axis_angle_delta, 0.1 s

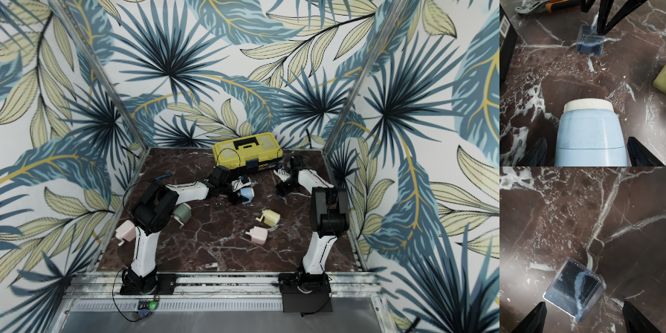R 414 -266 58, 27 19 -94, 56 -83 -1, 73. L 386 -64 62, 18 -77 -62, -97 -23 0, 76. Camera -99 -65 896, 62 -2 -79, -1 -100 2

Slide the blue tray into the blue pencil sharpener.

right position: 0.1 0.8 1.4; rotation: 0.33 -0.43 0.84 17.9; gripper: 7.3
left position: 0.0 0.1 0.0; rotation: 0.89 -0.11 0.44 0.2; gripper: 6.3
